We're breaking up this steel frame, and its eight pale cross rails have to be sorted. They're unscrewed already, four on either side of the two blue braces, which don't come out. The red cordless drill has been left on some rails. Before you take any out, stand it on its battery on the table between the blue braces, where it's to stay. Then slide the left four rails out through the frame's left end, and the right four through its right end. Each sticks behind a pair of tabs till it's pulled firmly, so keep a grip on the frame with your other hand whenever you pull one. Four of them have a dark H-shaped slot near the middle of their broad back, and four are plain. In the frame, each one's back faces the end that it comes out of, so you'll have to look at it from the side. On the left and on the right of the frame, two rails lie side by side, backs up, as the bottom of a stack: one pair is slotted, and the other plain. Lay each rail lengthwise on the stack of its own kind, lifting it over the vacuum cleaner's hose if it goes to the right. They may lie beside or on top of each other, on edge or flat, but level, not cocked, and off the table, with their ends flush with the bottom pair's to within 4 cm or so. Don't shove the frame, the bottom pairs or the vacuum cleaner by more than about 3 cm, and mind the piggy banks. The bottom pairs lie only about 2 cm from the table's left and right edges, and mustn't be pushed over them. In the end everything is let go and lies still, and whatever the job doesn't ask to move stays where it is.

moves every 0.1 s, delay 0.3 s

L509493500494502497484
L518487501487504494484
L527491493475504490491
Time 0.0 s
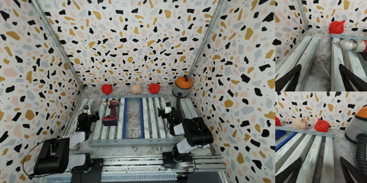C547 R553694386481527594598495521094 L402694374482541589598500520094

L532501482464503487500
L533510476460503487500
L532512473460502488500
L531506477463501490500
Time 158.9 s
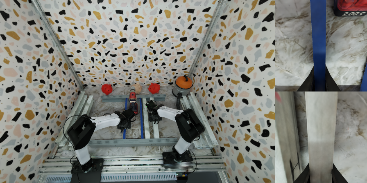C547 R533713367507596526600492503034 L473715352501597525600498502016

R540521458481501483490 L438524468485497526490
R540520457481502483490 L438524468485497526490
R540521456481502483490 L438524468485497526490
R540522456481502483490 L438524467485497526490
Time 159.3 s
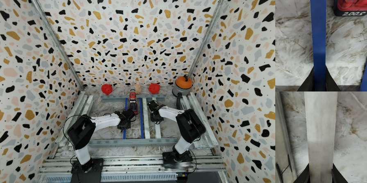C547 R538714367510596526599490500033 L473715352501597525600499502016

R540521457481502483490 L438524468485497526490
R540521457481502483490 L438524468485497526490
R547515468486500485490 L461516480490498516490
R555510479490498487490 L485508492496500506490
R560503491495497489490 L492505496498500503490
R557499500498496491490 L500501501500501500490
R552498499499496493490
R548498500500496496490 L497502499
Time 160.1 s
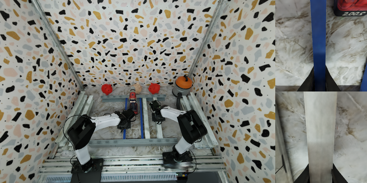C547 R543714367510596526599489501033 L473715352501597525600499502016

R551497500500497499490 L497502499
R553497500500498501490 L497502499
R546497499500497503490 L497502499
R538496499501496505490 L497502499
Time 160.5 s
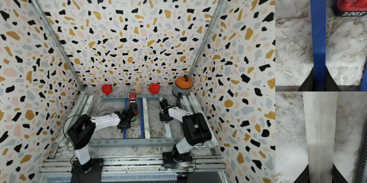C547 R559714368513596525599485503033 L473715352501597525600498502016

R522496500501494505490 L497502499
R509494503502493505490 L497502499
R499494504502493504490 L497502499
R493494505502494504490 L497502499
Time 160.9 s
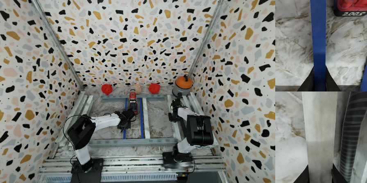C547 R577714367513597523599487498033 L473715352501597525600498502016

R492494505502495504490 L497502499
R492493505502496504490 L497502499
R493493505503497504490 L498502499
R493493505503498503490 L498501499
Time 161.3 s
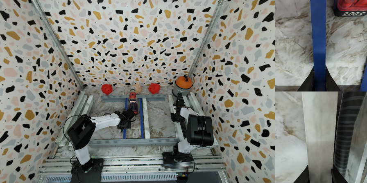C547 R579714367511597523599488502033 L473715352501597525600498502016

R494493505502498503490 L497502499
R496493504502499502490 L498501499
R498493504 L498502499
R500494504 L498502499
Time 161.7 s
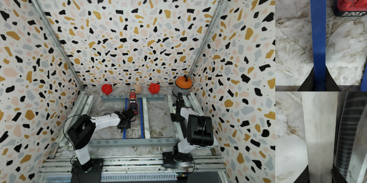C547 R578715367509597523599490503033 L473715352501597525600498502016

R501495505 L498501499
R501496506503500499490 L498501499
R501496506503500499490 L498501499
R501497505 L498502499
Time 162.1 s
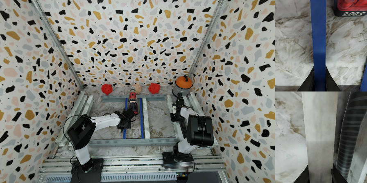C547 R577714366507597522600492504033 L473715352501597525600498502016

R502498504 L498501499
R502499504 L498502499
R501500503 L498501499
L498501499
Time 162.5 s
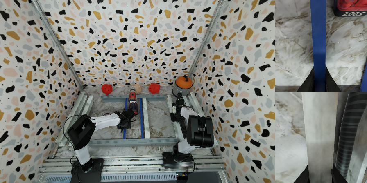C547 R577713367507597523600492504033 L473715352501597525600498502016

L498501499
L498501499
L498501499
L498501499
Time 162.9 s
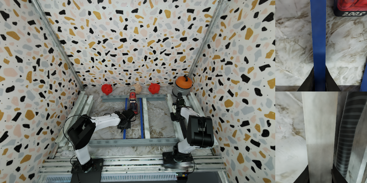C547 R578713368507597525600492504033 L473715352501597525600498502016

L498501499
R501478496 L498501499
R502455494 L498501499
R500437484496500501490 L498501499
R499433472491499501490 L498501499
R502445467489497502490 L498501499
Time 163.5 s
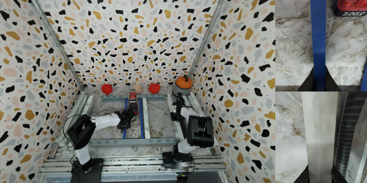C547 R578710368507597525600492504033 L473715352501597525600498502016

R506458466488496502490 L498502499
R519473467491495501490 L498501499
R527480470494493501490 L498501499
R544490472497495501490 L498502499
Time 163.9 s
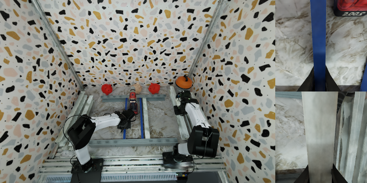C547 R579686368508595529599490504033 L473715352501597525600498502016

R555495475498496501490 L498501499
R552502484500498501490 L498501499
R544508493500498501490 L498501499
R527518502500497503490 L498501499
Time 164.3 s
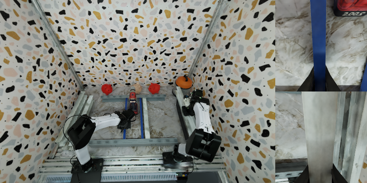C547 R593679360510596526599489503033 L473715352501597525600498502016

R516524508501496503490 L498501499
R507526508501497503490 L498501499
R502531504500498504490 L498501499
R497534500499498505490 L498501499
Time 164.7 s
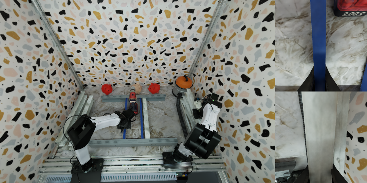C547 R608680356512596525599488499033 L473715352501597525600498502016

R495533498498499505490 L498501499
R493527498498499505490 L498501499
R493522498498499506490 L498501499
R494518498498499505490 L498501499
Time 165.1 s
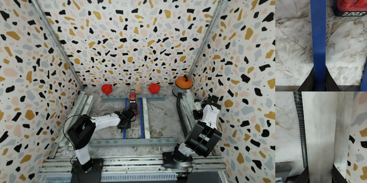C547 R610687357512596526599487500033 L473715352501597525600498502016

R493516498498499506490 L498501499
R493514497498499506490 L498501499
R493514497498499506490 L498501499
R493514497498499505490 L498501499
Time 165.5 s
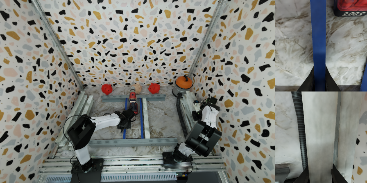C547 R610689357512596526599487500033 L473715352501597525600498502016

R492514497497499505490 L498501499
R493512497497499505490 L498501499
R495507498499499503490 L498501499
R496503499 L498501499
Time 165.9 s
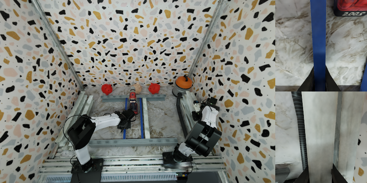C547 R610691357511596526599488500033 L473715352501597525600498502016

R496502499 L498501499
R497500501 L498501499
R497500501 L498501499
R497500501 L498501499
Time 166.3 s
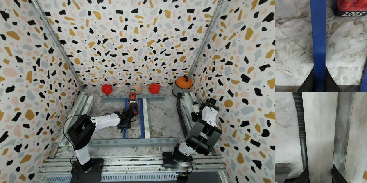C547 R609693356509597524600490502033 L473715352501597525600498502016

R498500501 L498501499
R498500500 L498501499
R498500500 L498501499
R498500500 L498501499
L498501499
L498501499
L498501499
R499500500499500500518 L498501499
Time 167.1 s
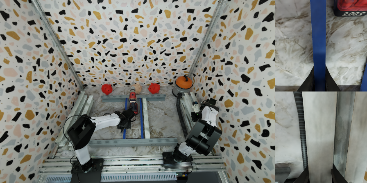C547 R609693356508597525600491502033 L473715352501597525600498502016

R500500499499501500518 L498501499
R500500499499501500517 L498501499
R503500497 L498501499
R504500497498501498500 L498501499
R504500497498500498500 L498501499
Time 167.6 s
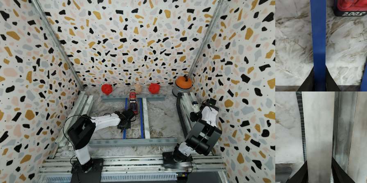C547 R608693357506596527600494502049 L473715352501597525600498502016

R502501494496500499500 L498501499
R499502492495500500500 L498501499
R497488488494500501500 L498501499
R496473486494500502500 L498501499
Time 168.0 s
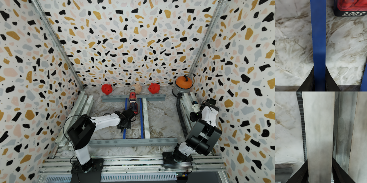C547 R608693357506596527600494501050 L473715352501597525600498502016

R499457489496500500500 L498501499
R502448493 L498501499
R500453495501501498500 L498501499
R497461495501503498500 L498501499
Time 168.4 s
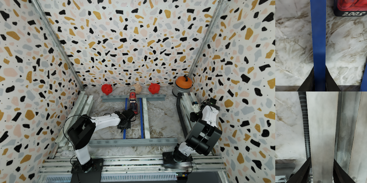C547 R606690355504597522600496501050 L473715352501597525600498502016

R482480499502504499500 L498501499
R470493505502506500500 L498501499
R453505509503505501500 L498501499
R444514509503506502500 L498501499
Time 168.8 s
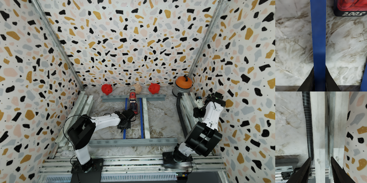C547 R607676356506596525600494499050 L473715352501597525600498502016

R442517510503507502500 L498501499
R443516513505508502500 L498501499
R444515516506509502500 L498501499
R444515517506509502500 L498501499
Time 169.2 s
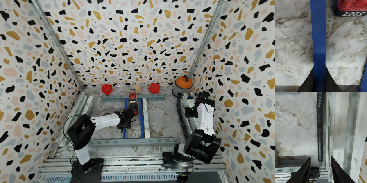C547 R590679357503596526600496500050 L473715352501597525600498502016

R443514519507508502500 L498501499
R443514520507508503500 L498501499
R442515520507508503500 L498501499
R441518520505508503500 L498501499
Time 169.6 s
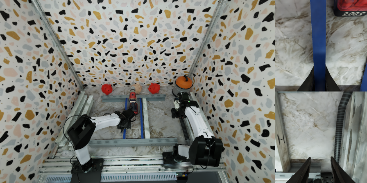C547 R567685360499596527600500502050 L473715352501597525600498502016

R440519520505507503500 L498501499
R440519520505506503500 L498501499
R442518519506505503500 L498501499
R442515520506505502500 L498501499
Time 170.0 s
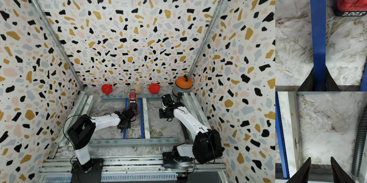C547 R545691363495595529600504503050 L473715352501597525600498502016

R449509520506504502500 L498501499
R455505521507503502500 L498501499
R470501518506502501500 L498501499
R480500514505501500500 L498501499
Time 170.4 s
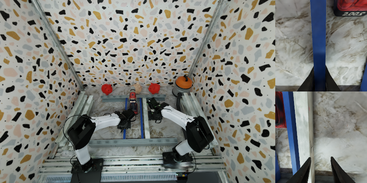C547 R526700363493596527600506505050 L473715352501597525600498502016

R490497512505501499500 L498501499
R495496512505501499500 L498501499
R497495511504502499500 L498501499
R498495511504501499500 L498501499
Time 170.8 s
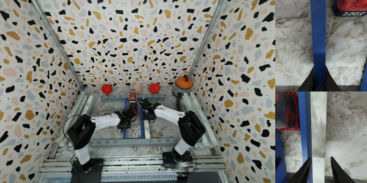C547 R516702365492596528600507505050 L473715352501597525600498502016

R498496511504501499500 L498501499
R498496510504501498500 L498501499
R498497509503501498500 L498501499
R499498506 L498501499
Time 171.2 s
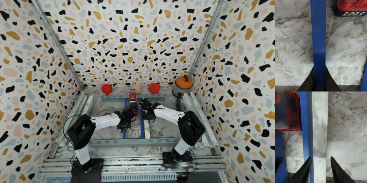C547 R516702365491595529600508505050 L473715352501597525600498502016

R500499503 L498501499
L498501499
L498501499
L498501499
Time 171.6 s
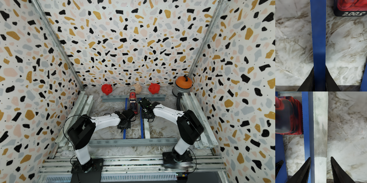C547 R515701368493595532600506504050 L473715352501597525600498502016

L498501499
R499503499 L498501499
R499506498498500499500 L498501499
R500506498 L498501499
R500504499 L498501499
L498501499
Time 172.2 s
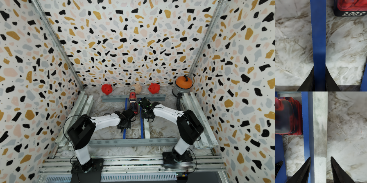C547 R515701368494595532600506504050 L473715352501597525600498502016

L498501499
L498501499
L498501499
L498501499
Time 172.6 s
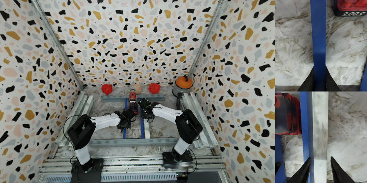C547 R515703368494595531600505504050 L473715352501597525600498502016

L498501499
R501504499 L498501499
R501508498498500499500 L498501499
R502512498497500498500 L498501499
R502516497496500497500 L498502499
R504519496495500496500 L498501499
R505520496495500495500 L498501499
R504515497496500496500 L498501499
R503508498498500498500 L498501499
R502502499 L498501499
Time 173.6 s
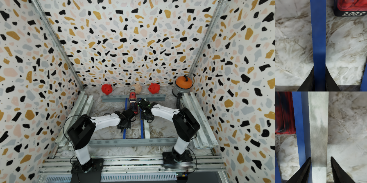C547 R516707367498596527600501504050 L473715352501597525600498502016

L498501499
L498501499
L498501499
L498501499
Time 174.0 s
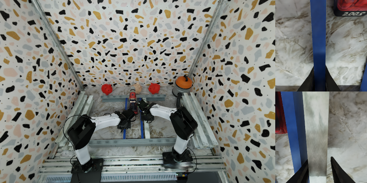C547 R516710367500597524600499504050 L473715352501597525600498502016

L498501499
L498501499
R497501499500500500460 L498501499
R493501499500500500460 L498501499
R499502500500501498466 L498501499
R500502501500501499465 L498501499
R522505496497503491465 L478514485493499509490
R543509490495505482490 L458526471486499518490
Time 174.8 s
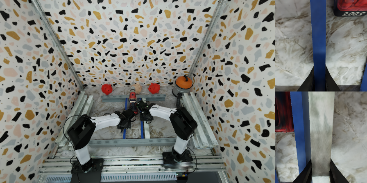C547 R514710366498597525600501505036 L473715352501597525600498502016

R548484508506508478490 L444530462482498524490
R552459526517511475490 L430535452477497530490
R550459525516510475490 L430535453477498530490
R549463524516509476490 L433532455478498529490
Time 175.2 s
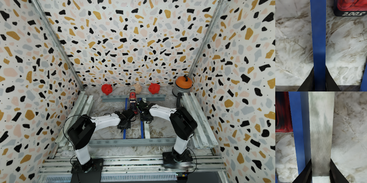C547 R515710366499597525600500505036 L473715352501597525600498502016

R566497490498506472490 L436527462482497527490
R585530455479504466490 L440521469486497526490
R584529456480504466490 L440521469486497526490
R570524459481503472490 L440522469486497526490
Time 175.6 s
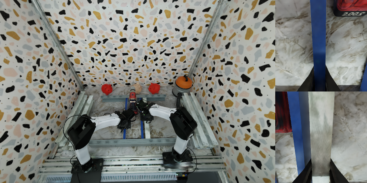C547 R515709366501597525600498504036 L473715352501597525600498502016

R563523459481502473490 L439522468485497526490
R563522459481502473490 L439522468485497526490
R562522460481502473490 L439522468485497526490
R563523459481502473490 L438523468485497526490
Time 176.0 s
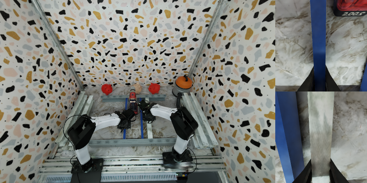C547 R521710366507597524600493502036 L473715352501597524600498502016

R563523459481502473490 L438523468485497526490
R563523459481502473490 L438523468485497526490
R562522460481502473490 L439522468485497526490
R569516471486501477490 L462515481491498516490
R577510482491500481490 L486507493497499506490
R580504493496499485490 L492504496499500503490
R571498503500497490490 L500501500500500500490
R559498503501495493490
R551498502501494495490
R554498501501494496490 L498501499
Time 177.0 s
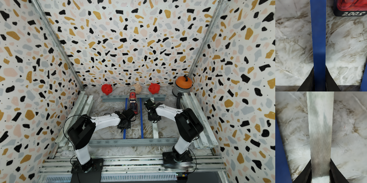C547 R535710367512596524599488499036 L473715352501597524600498502016

R560498501500494497490 L498501499
R560498500500494499490 L498501499
R555498500500493501490 L498501499
R541497501501492504490 L498501499
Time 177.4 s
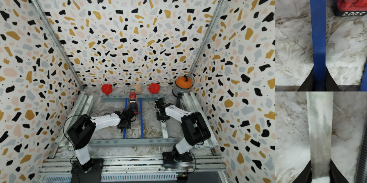C547 R553710368515596524599485499036 L473715352501597524600498502016

R532496502501491507490 L498501499
R519496502502491507490 L498501499
R509495505503491507490 L498501499
R500494505503493505490 L498501499
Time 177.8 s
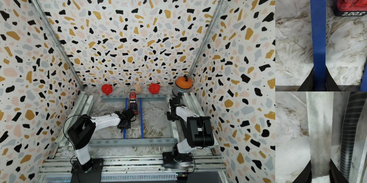C547 R573710367515596522599485497036 L473715352501597524600498502016

R497494505503494504490 L498501499
R494494505503495503490 L498501499
R494494505503496503490 L498501499
R494494505503496503490 L498501499
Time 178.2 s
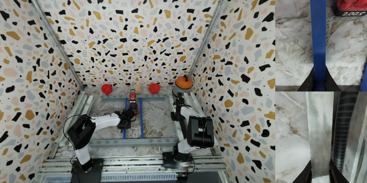C547 R579711367511597522599488500036 L473715352501597524600498502016

R494494505503496503490 L498501499
R495494505503497503490 L498501499
R497494505503498502490 L498501499
R499495504 L498501499
